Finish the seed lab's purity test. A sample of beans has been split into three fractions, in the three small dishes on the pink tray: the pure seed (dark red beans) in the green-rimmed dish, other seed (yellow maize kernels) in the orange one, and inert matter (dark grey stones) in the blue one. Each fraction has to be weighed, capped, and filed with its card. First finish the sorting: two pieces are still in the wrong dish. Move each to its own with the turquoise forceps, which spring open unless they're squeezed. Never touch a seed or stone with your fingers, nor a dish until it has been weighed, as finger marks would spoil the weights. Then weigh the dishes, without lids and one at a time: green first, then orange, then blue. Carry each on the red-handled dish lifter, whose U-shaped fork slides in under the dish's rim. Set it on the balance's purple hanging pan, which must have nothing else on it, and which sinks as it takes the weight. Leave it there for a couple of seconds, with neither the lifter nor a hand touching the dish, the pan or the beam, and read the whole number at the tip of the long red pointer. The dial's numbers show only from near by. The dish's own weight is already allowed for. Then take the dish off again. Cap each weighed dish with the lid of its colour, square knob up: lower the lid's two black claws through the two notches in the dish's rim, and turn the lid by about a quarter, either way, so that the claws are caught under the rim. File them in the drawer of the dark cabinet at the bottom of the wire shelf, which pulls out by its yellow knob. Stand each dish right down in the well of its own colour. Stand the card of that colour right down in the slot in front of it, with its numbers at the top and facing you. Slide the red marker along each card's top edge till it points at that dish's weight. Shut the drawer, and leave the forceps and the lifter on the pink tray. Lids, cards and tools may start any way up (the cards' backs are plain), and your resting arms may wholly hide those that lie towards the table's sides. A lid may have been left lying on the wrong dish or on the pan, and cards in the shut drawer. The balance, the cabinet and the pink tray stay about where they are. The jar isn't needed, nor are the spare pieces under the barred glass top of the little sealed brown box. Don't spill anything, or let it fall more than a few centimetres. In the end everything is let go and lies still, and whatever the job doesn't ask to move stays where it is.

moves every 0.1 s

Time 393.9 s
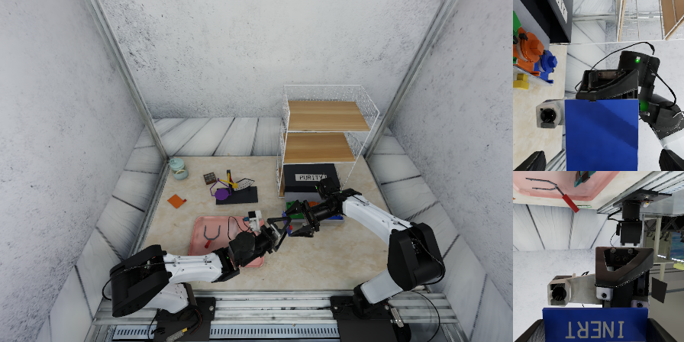C549 R524676343407527475526500403075 L525672340581505559507400500083

L500501499500500500490
L500501499500500500492
L500502499499500500495
L500502499
L500502500
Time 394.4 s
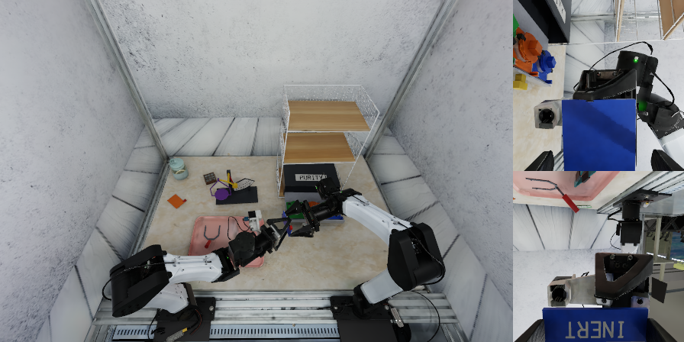C549 R524676343407527475526500403075 L525672340581505559506400500073

L499502500
L499502500
L500502500499500500495
L500502500500500500495
L500502500500500500490
L500501500500500500490
L499500500500500500490
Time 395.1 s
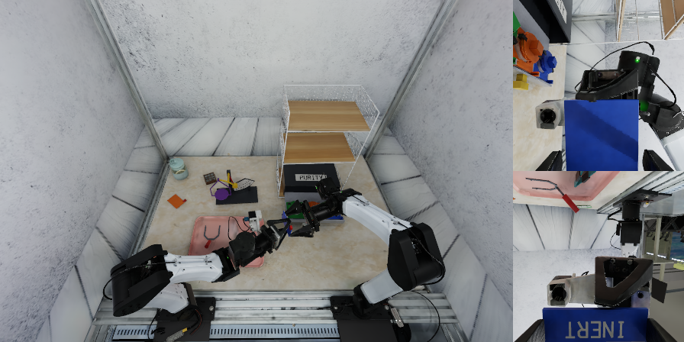C549 R524676343407527475526500403075 L526673341581505559506400500058

L499500499500500500490
L499500499500500500490
L499500499500500500490
L499500500500500500490
L499500500500500500495
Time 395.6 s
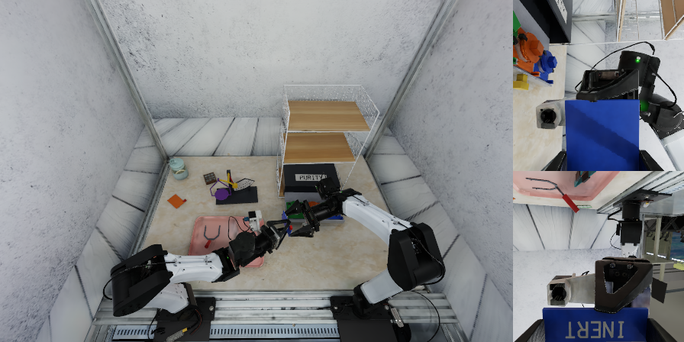C549 R524676343407527475526500403075 L526673341581505559507400500049

L499500499500500500495
L499500499500500500495
L499500500500500500505
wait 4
R500500500500500500519
R500500500500500500519
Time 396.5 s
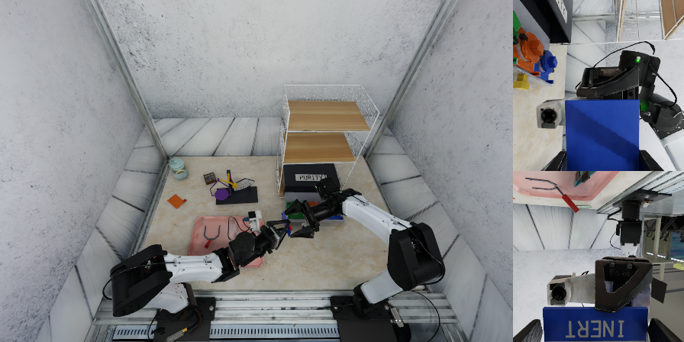C549 R524676343407527475526500403087 L525673340581505559507400500049

R500500500500500500512
hold
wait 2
R508498502
R514496503
R517495503
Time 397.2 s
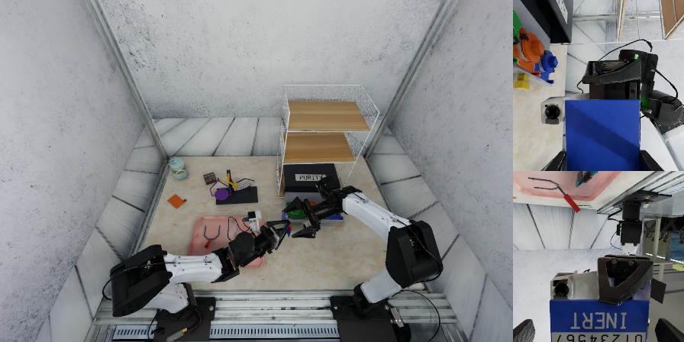C549 R526675344407528475526501403092 L525673340581505559507400500049

R514497500
R512498496
R510498495
R511497497
R511496497
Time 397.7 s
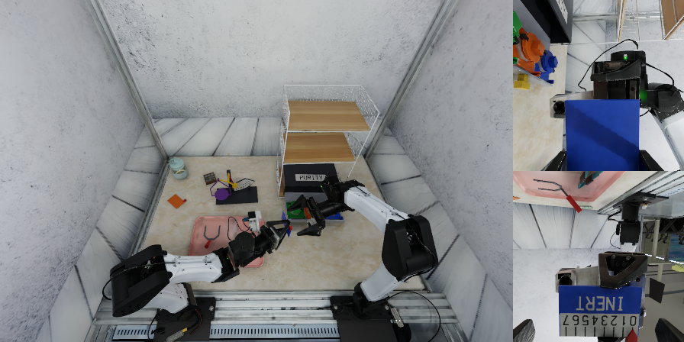C549 R530674345407528475526502404092 L525673340581505559507400500049

R511496497
R511497497
R509498497
R506499496497500500500
R504499496
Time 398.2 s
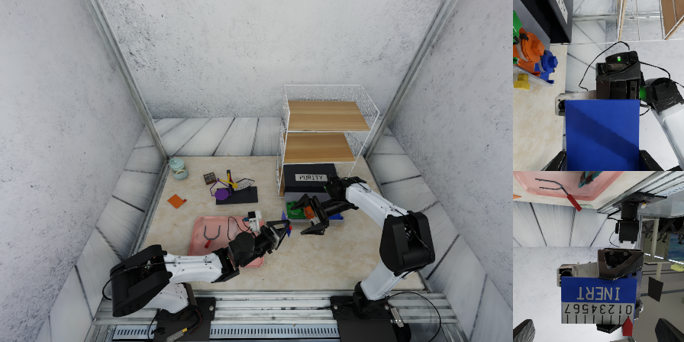C549 R533673346407527475527502404092 L525673340581505559507400500049

R503499496
R502499497
R502499498
R502499498
hold
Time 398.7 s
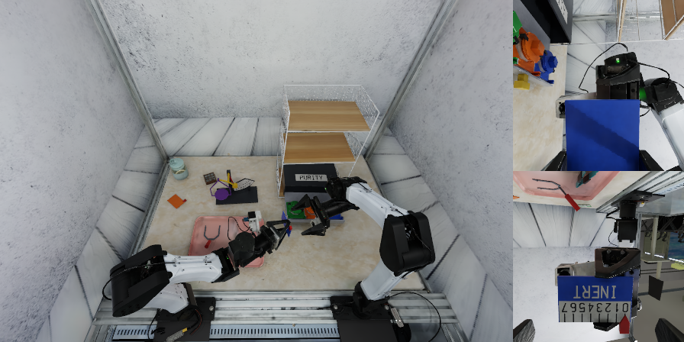C549 R533673345407527475526500404092 L525673340581505559507400500049

hold
hold
hold
hold
hold
R499498497511500501460 L500489501500502502500
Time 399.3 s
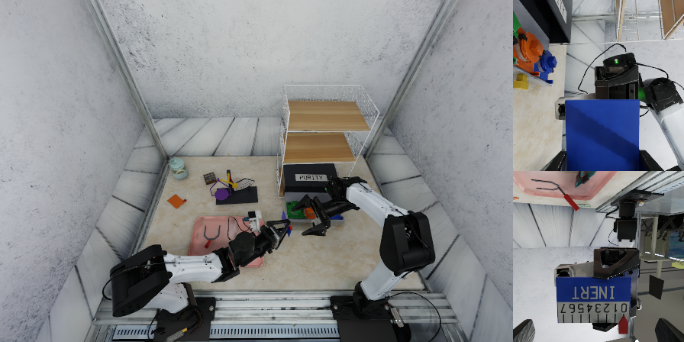C549 R533673345407527475526500404083 L525672340581505558507400500049

R498496494522499502460 L499478502501503504500
R498497492533498502460 L496475503502507509500
R497497492540498501477 L494482504504510514500
R496502494547497500487 L492505505504516523500
R495505496553496499500 L491524504505521529500
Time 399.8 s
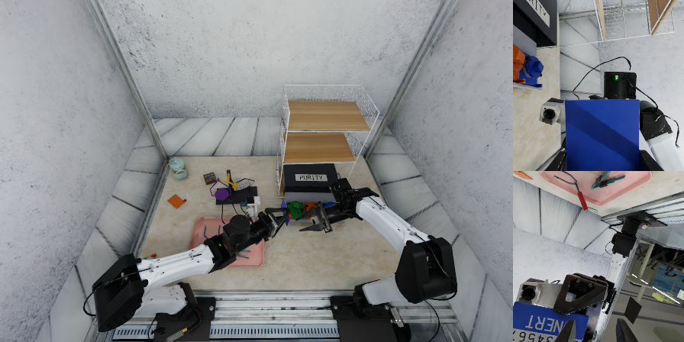C549 R533672340407533484528538412032 L523660345584510553515401494049

R495506499563494496500 L492534499506527532500
R495505502572492494500 L494536493507531532500
R495504504578489490500 L498534488507534530500
R496503506581487488500 L499536486507535528500
R497503508581485484500 L497537484507534525500
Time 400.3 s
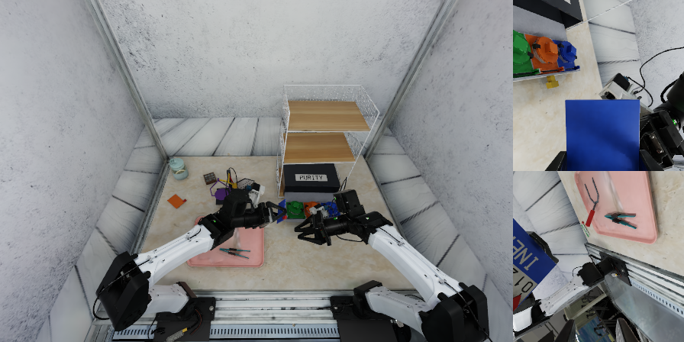C549 R532674334412547503544585470032 L520667348589536527542413475049

R498504509581484480500 L495535484506533523500
R498503510580482476500 L495532484506532520500
R499502511579481473500 L495529485506532518500
R500501512576480470500 L493528485505531515500
R502500513573480468500 L492528485504531514500
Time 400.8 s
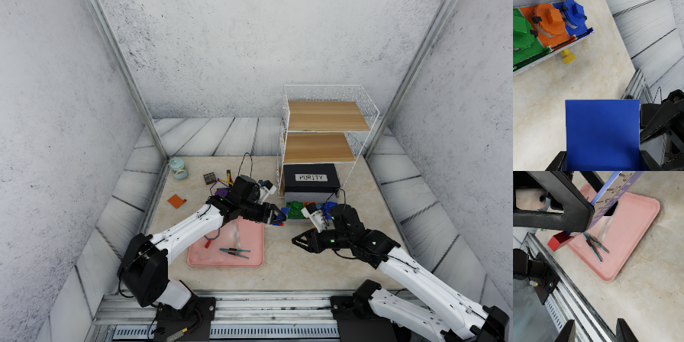C549 R530676329424560525562555556032 L519674347584554501547427451049

R502499513569480466500 L492527484503531513500
R503498514567480464500 L492526483502531512500
R503498513563480462500 L491526482501531511500
R503498513561480459500 L490526482500531511500
R503500513558479455500 L489527481499533510500
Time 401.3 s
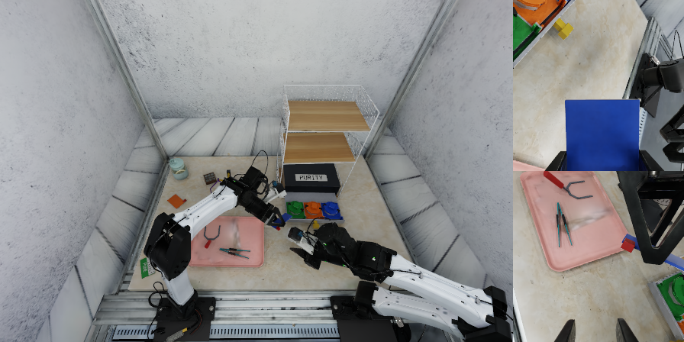C549 R528679326440565546538472588032 L519681347572566477536437431049

R502501514556478452500 L489527480498534509500
R500503520550480453500 L490532476497535508500
R497501525545481457500 L490537473496537508500
R497492524532489474500 L489529475495527507500
R495482518522495490500 L489519477495518505500
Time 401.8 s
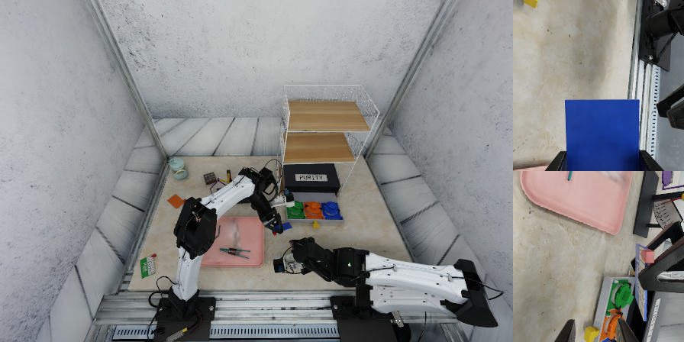C549 R529688329465569563480429567032 L519691345555571456512441420049

R493477512514498501500 L488509481495509504500
R491479509510500506500 L491504486495505503500
R491480508508501508500 L493505488495503504500
R491481507506502509500 L493505489495502504500
R492484505505502508500 L495504491495501504500
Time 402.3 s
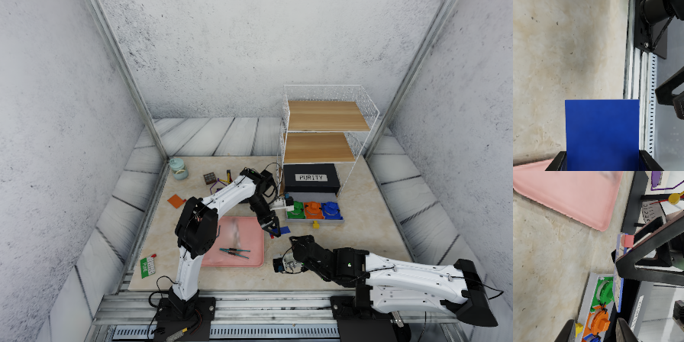C549 R528685331465564568478424561031 L517691343551571452508440420049

R493488503503501506500 L496505493496501503500
R495492502502501505500 L498505495497501502500
R497496501501501503500 L499505498
L500504499
L500502500
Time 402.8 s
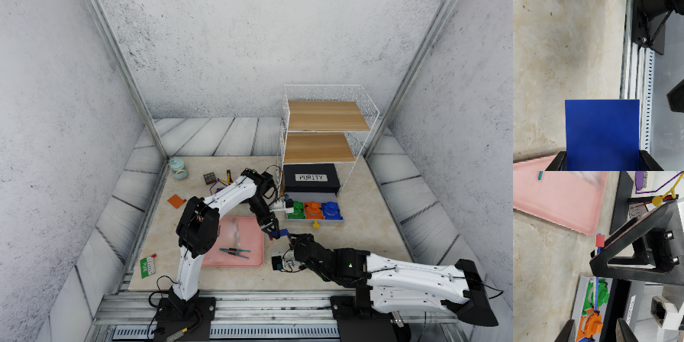C549 R527682332462560570482421558031 L516692341549571449508438422049

R501502499
R501502499
R501502499
R501502500
R501502500
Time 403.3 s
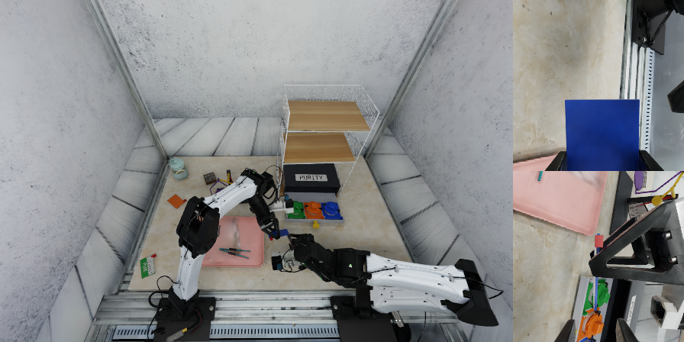C549 R527682332462560570483421559031 L516692341549571449508438422049

R501502500
R501502500
R501502500
R496502503499502501500
R491503505498504503500
R489506509498503503500
R488506513499502504500
R490502511500501504500
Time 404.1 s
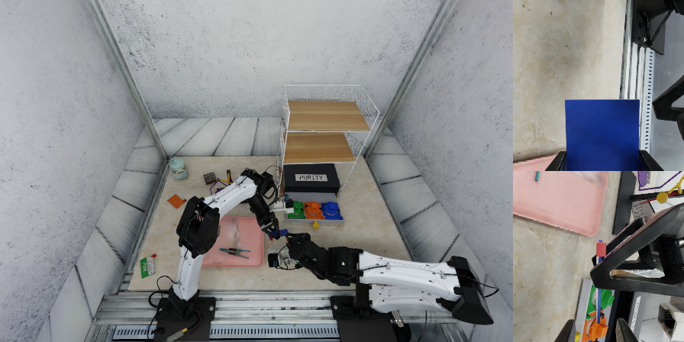C549 R525684334464561570486422561031 L516692341549571449508438422049

R490504509500500503500
R491507507
R492508508
R494508506
R495509505
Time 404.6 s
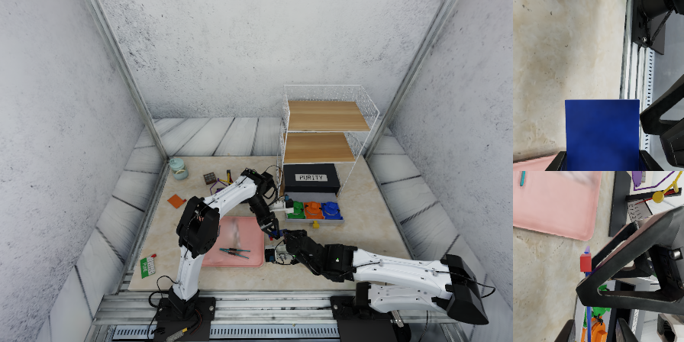C549 R522685337463560571489421561031 L516692341549571449508438422049

R497511505
R499513505
R499515505500497498500
R499512503500497498500
R498510501500497499500
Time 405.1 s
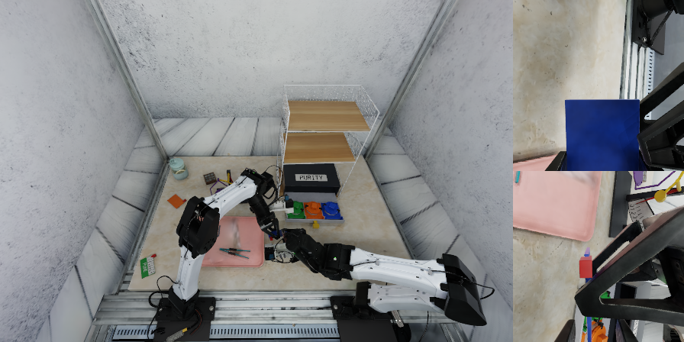C549 R522687339463560571489421560031 L516692341549571449508438422049

R498507500
R499508500
R500508500499498498495
R500508500499498498495
R500507499499499498492
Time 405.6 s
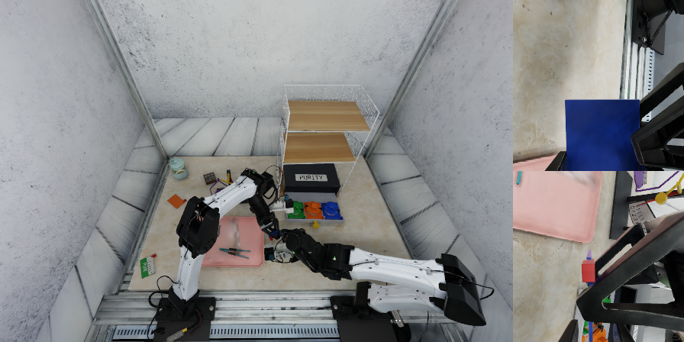C549 R522688339462560571488421560026 L516692341549571449508438422049

R500505499499499499492
R500502500500499499492
hold
hold
hold
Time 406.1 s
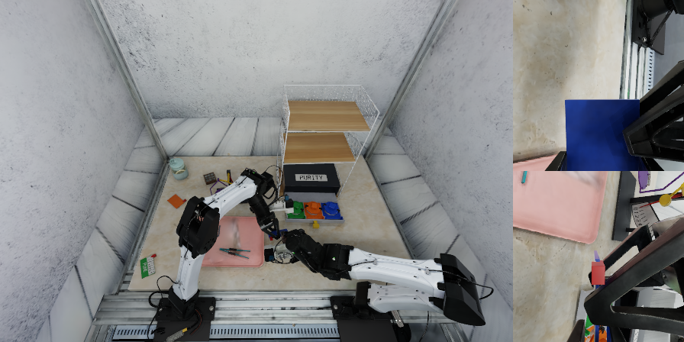C549 R522689339462561570486422560017 L516692341549571449508438422049

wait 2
R500500500500501500495
R500500500500501500495
R500500500500501500494
R500499500500501501495
R501499500500501501495
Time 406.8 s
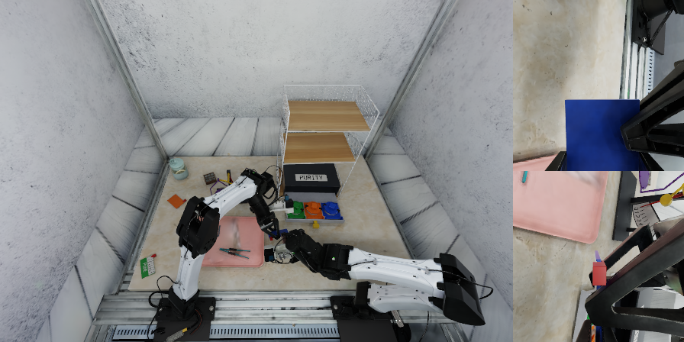C549 R522689339462561570486422560006 L516692341549571449508438422049

R501499500500501501495
hold
hold
hold
hold
R501500500500500500506
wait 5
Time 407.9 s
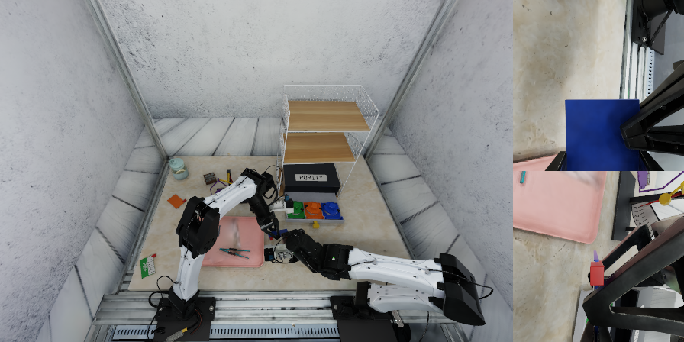C549 R522689339462560570487422561002 L516692341549571449508438422049

L500500500500499500524
L500500500500499500524
L500500500500500500515
hold
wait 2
L495493505
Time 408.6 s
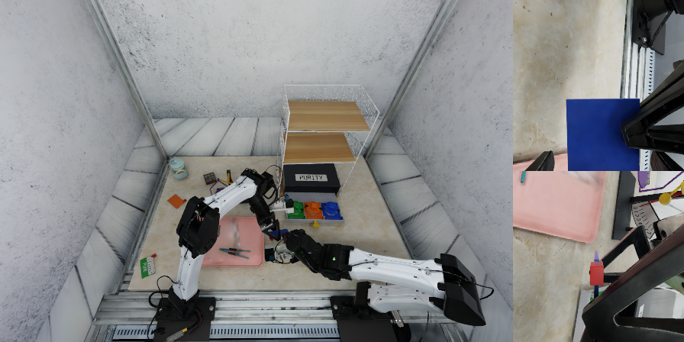C549 R522689339462560570487422561003 L516692341549571449508438422072

L491486511
L487480513
L481480513
L483488504498501502500
L488496497497502503500
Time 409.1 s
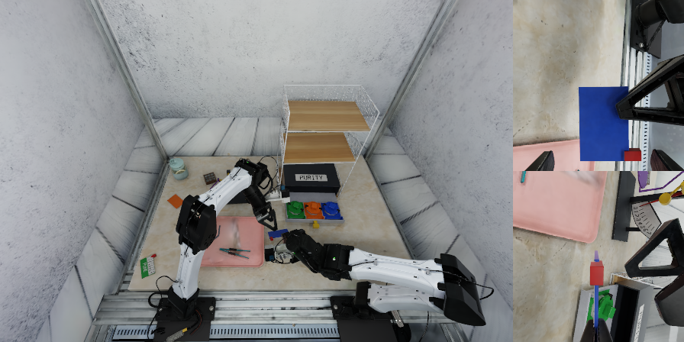C549 R522689339462560570487422561003 L513685347552571452508440421072

L493502494497502503500
L495502496498502502500
L496503497
L497503498
L498503498
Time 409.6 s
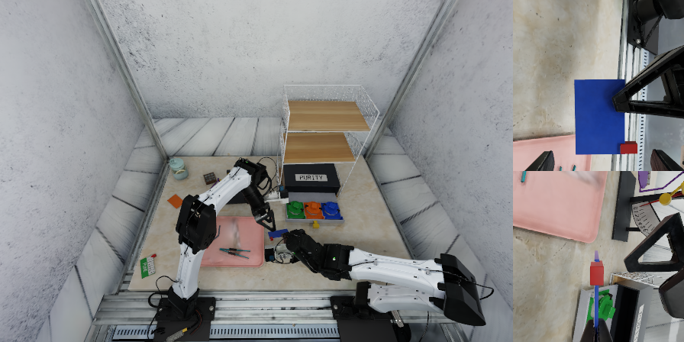C549 R522689339462560570487421560003 L512685346551570450508438422072

L498502499
hold
hold
hold
hold
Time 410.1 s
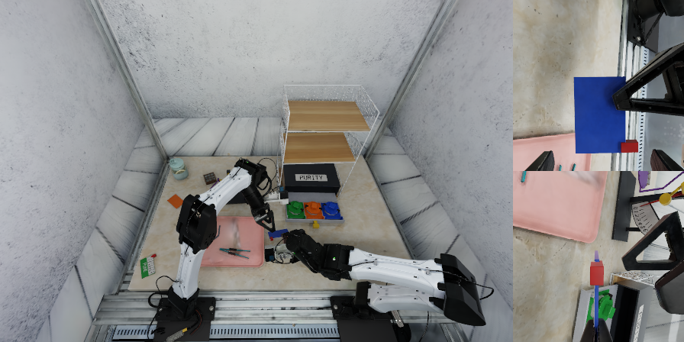C549 R522689339462560570487421560003 L511685346550570449508438422072

hold
R512487506496500501490 L477497498503494503500
R525474512492501501498 L453494496506488505500
R539473519487501503499 L433489493510480508500
R544480518484499504499 L427480498515474508500
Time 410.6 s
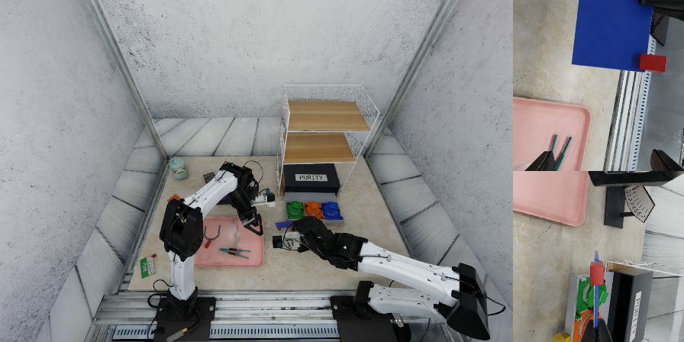C549 R531681347465563569493425566002 L496685343550575457522440423072

R545499513479497501499 L430481499518470511500
R542511507475494500499 L431488499516467514500
R538511505472493502499 L430494500515463516500
R538511506470494503499 L428496501514460518500
R539511507468495504499 L426496501513457519500
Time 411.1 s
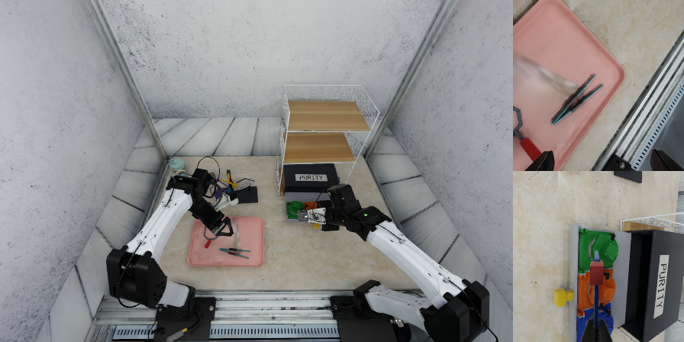C549 R554682358469581551501447585002 L468678340546588495563463432072

R540512506467495504499 L425496500512456519500
R544513505467496504499 L423498499511456519500
R545513505467496503499 L422499498510457519500
R548516505468497503499 L422503497508459518500
R549518505470498502499 L422506497507462516500
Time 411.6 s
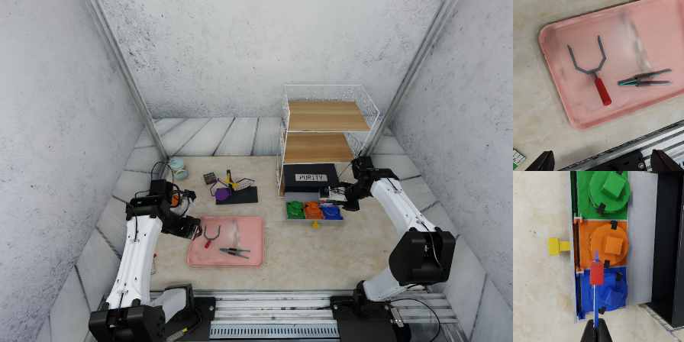C549 R578686371472594521507480598002 L438677337519595525596487474072

R536527496476498502499 L433525498506470514500
R522533490482497502499 L445540500506477512500
R506530484490496503499 L467532503506487509500
R498526485495497502499 L481513510508494507500
R496519487497498502499 L488497515510498506500
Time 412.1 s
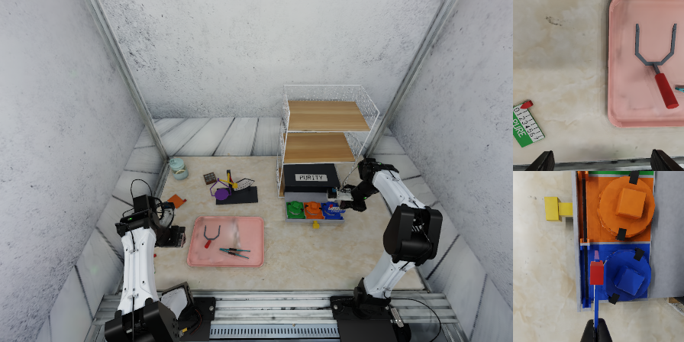C549 R586697372471596506506495600002 L423688334504596527600496498072

R497509492 L492495512508499505500
R498501495 L494497508506499504500
R497500493 L495497506505499503500
R497500491497499502499 L496498505504499502500
R497499491497499502499 L497500503
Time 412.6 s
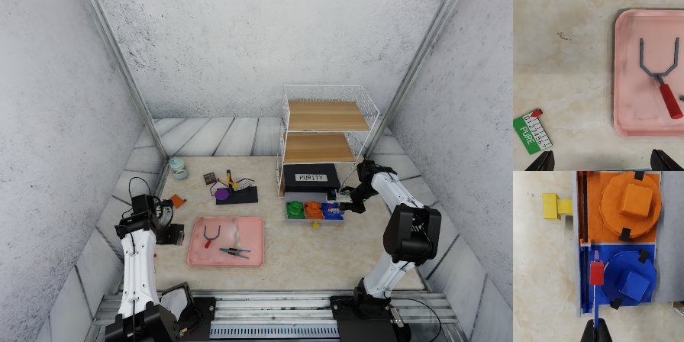C549 R586699372471596507505494600002 L422687337501595532600499499072

R497498493 L499501501
R497498493
R498499495
R499499496
R499500498
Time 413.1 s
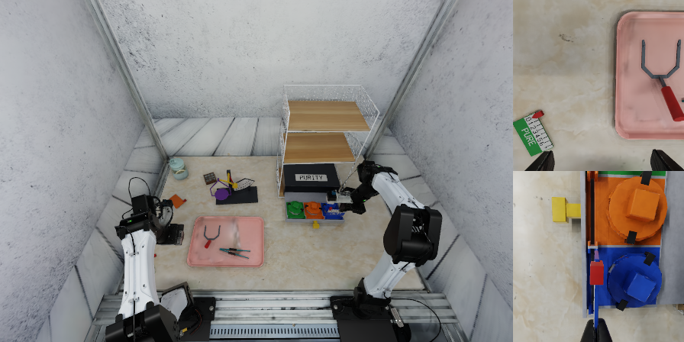C549 R586699370470595505505496600002 L421687337501594533600500499072

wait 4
R499503501
R498504501499500500499
R498504501
R499503502
R500503502
R499503502
R499503502
R500503502
R500503502
R500503502
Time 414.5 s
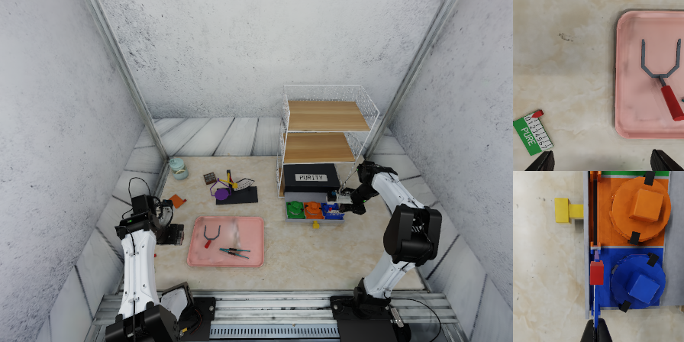C549 R585699370470595504505497600002 L421687337501595532600500499072

R500503502
R500501502
hold
hold
hold
R499500501
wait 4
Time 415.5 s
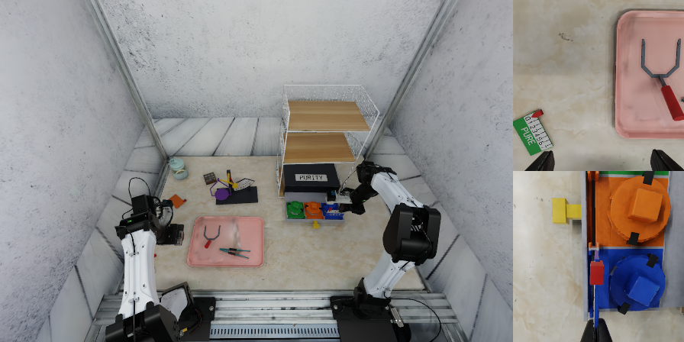C549 R585700370470595504505497600002 L421687337501595532600499499072

hold
R499503500499500500499
R499506500498500500499
R500508500497500500499
R500508499497500500499
R501508499497500500499
R501507499
